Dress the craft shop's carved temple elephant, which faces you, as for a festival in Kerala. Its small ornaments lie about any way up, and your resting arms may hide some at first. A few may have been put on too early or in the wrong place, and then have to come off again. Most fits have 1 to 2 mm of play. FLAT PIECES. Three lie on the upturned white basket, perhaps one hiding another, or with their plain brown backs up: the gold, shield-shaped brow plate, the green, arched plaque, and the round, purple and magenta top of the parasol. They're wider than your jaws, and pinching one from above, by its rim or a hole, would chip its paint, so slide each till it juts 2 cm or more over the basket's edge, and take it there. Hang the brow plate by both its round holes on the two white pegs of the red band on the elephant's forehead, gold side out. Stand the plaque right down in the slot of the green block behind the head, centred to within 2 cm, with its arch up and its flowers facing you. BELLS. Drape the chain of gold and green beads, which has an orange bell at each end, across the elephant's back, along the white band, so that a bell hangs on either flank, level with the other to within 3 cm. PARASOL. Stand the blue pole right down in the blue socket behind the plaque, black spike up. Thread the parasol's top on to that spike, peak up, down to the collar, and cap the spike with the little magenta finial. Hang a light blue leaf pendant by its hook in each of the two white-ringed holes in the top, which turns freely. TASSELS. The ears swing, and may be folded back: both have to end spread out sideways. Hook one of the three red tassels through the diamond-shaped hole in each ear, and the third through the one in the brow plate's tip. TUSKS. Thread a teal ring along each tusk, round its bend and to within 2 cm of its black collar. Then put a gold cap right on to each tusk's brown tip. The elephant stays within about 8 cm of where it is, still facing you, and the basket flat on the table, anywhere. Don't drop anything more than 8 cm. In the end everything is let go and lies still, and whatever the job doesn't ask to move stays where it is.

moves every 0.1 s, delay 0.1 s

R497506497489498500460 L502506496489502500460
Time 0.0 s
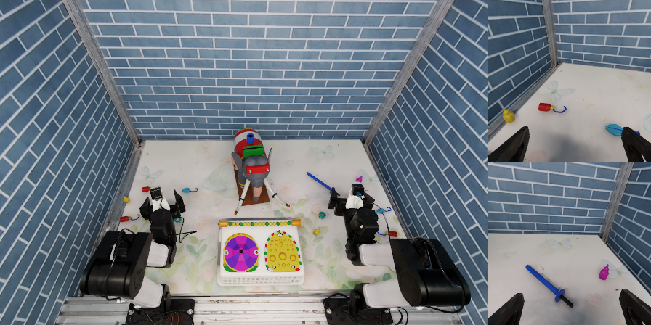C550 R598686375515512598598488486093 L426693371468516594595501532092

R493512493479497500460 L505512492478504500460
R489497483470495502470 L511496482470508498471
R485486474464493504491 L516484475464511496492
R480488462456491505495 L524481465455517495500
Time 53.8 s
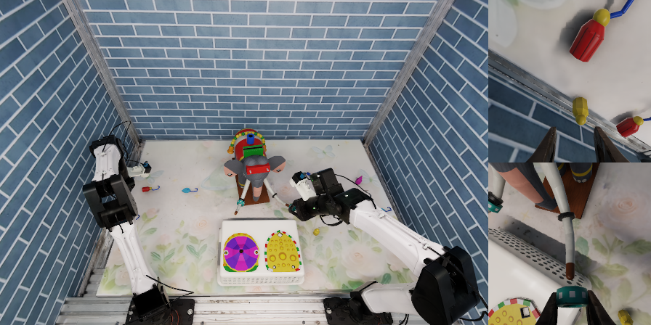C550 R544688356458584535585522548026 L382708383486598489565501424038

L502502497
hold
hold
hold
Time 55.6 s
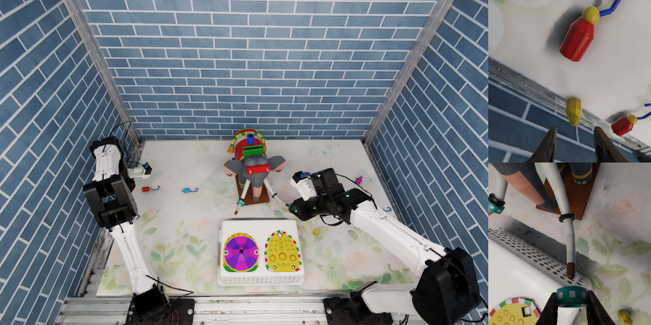C550 R544687357457583537584522549026 L383709382487598488565499424038

R495499508506501504500
R497506505503501502500
R498512502
R499515501498501500500
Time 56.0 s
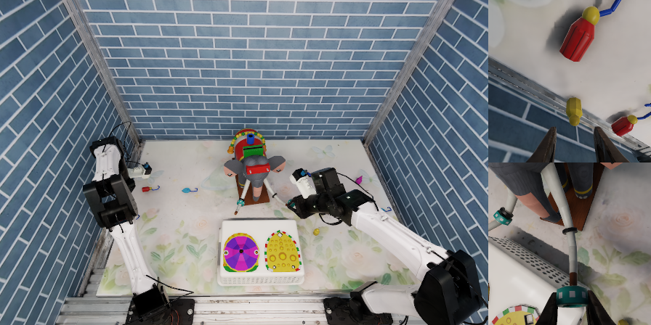C550 R543685359455579541584521550026 L383709382487598488565499424038

R499517500497501499500
R499517500497501499500
R498515503
R497514505
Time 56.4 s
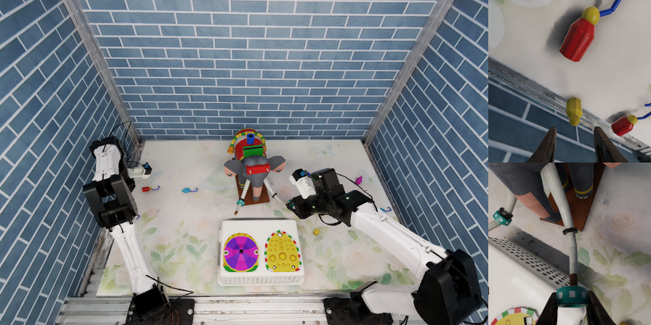C550 R542686359455579541584522550026 L383709382487598488565499424038

R496512507499501500500
R496508507
R494506509
R492506512
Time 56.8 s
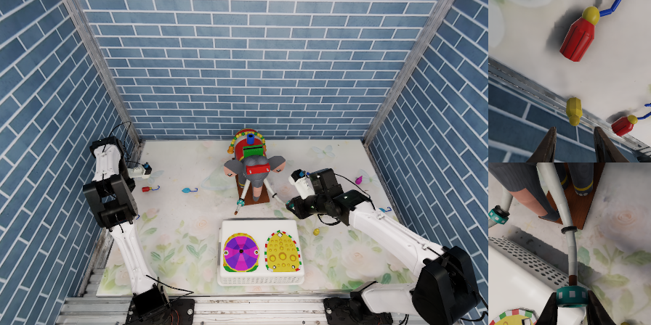C550 R542687359456580540584522549026 L383709382487598488565499424038

R491506514502501501500
R490507516
R500500500500500500500
hold
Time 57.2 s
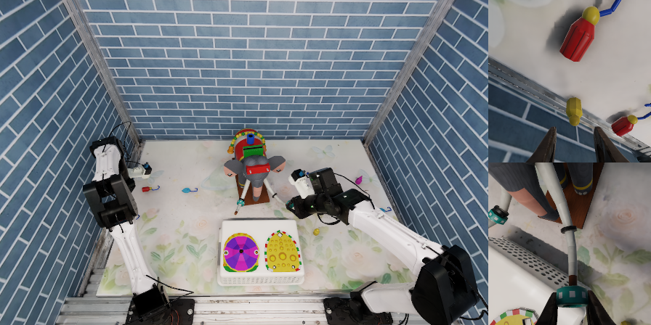C550 R542687359456581539585522549026 L383709382487598488565499424038

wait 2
R501502499501502500500
R503503497502503500500
R503506497501503499500
R503512498
R501516500498502498500
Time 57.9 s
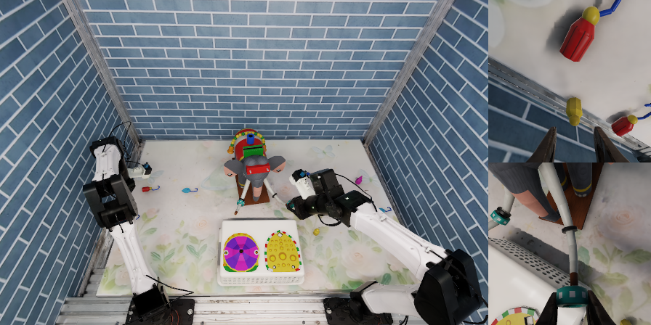C550 R543686358457580541585521548026 L383709382487598488565499424038

R501519500497502498500
R499515503498501498500
R498513505
R498510506499501499500
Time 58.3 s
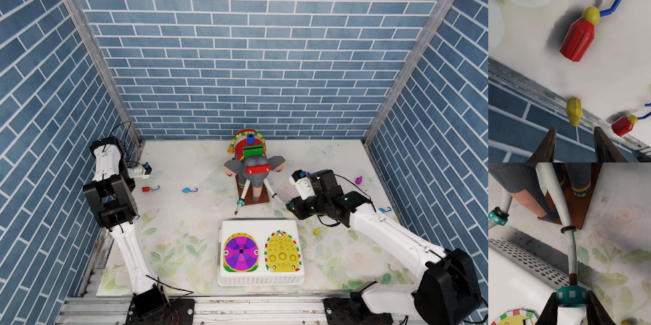C550 R542687358457581541585521548026 L383709382487598488565499424038

R496506507
R496503509501501501500
R494505511
R492506513
R492506514
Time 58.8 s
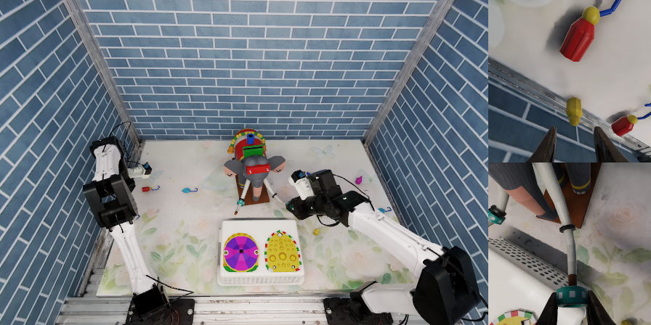C550 R542688358458581540586521547026 L383709382487598488565499424038

R500500500500500500500
hold
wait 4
R502502501500502500500
R505504500501503500500
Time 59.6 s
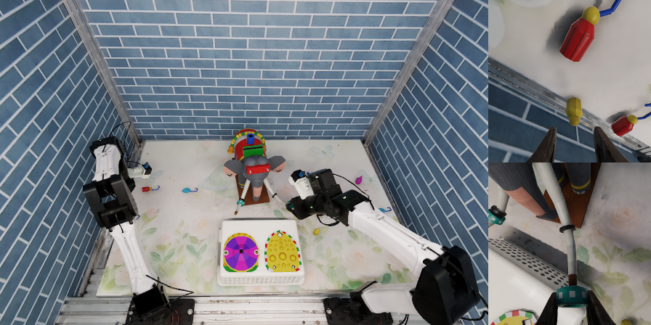C550 R542687359458581540586521547026 L383709382487598488565499424038

R509505500501504500500
R509506500501504500500
R506508500499503499500
R503511501
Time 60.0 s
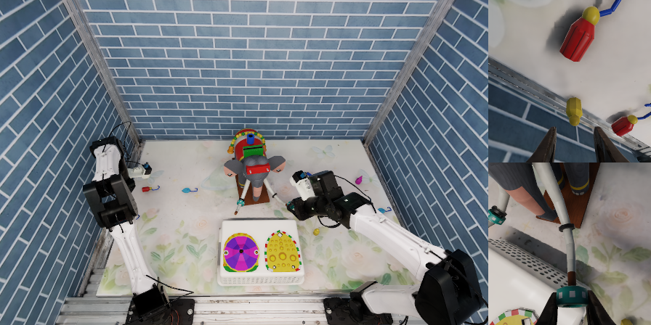C550 R543687358458580542586521546026 L383709382487598488565499424038

R501513501497501498500
R500516500497501498500
R500516500496501498500
R499513502497501498500
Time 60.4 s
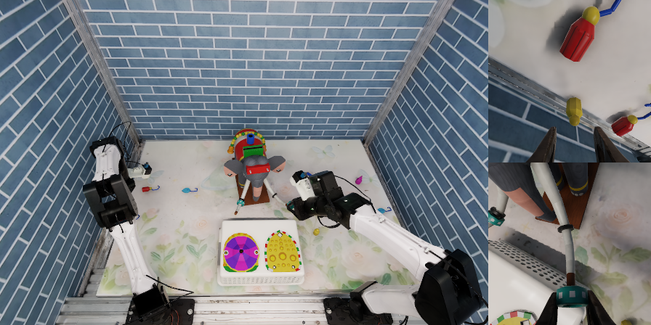C550 R543688358458580543586521546026 L383709382487598488565499424038

R498510503
R497507505499501499500
R495504507
R495501508501501500500
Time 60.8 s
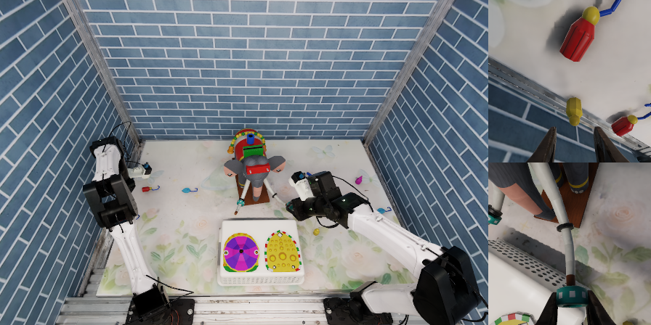C550 R542689358458581542586521546026 L383709382487598488565499424038

R494501510
R493502512
R493502512
R493501513
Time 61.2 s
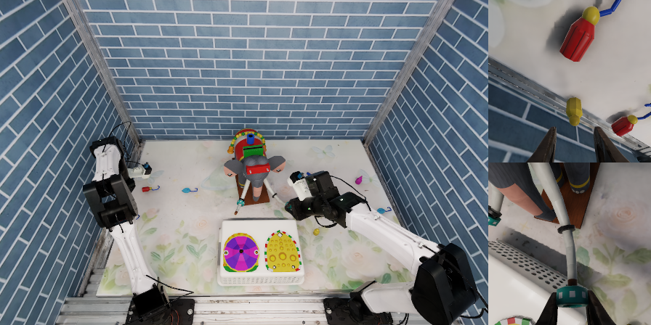C550 R541690359458581541586521546026 L383709382487598488565499424038

R493500514502501501500
R492499514
R492501513502500502500
R492503511502500503500
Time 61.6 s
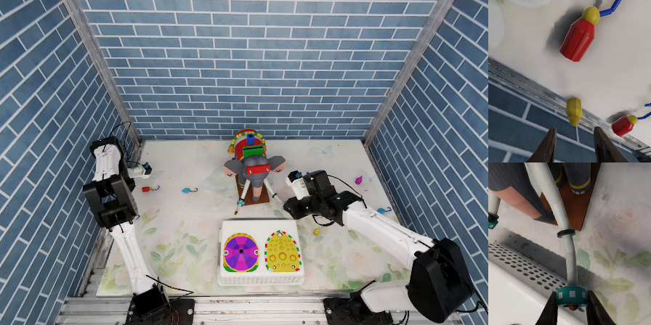C550 R540691361459581541586521546026 L383709382487598488565499424038

R492504509503500503500
R491506508502499504500
R492506507502499504500
R490505508503499505500
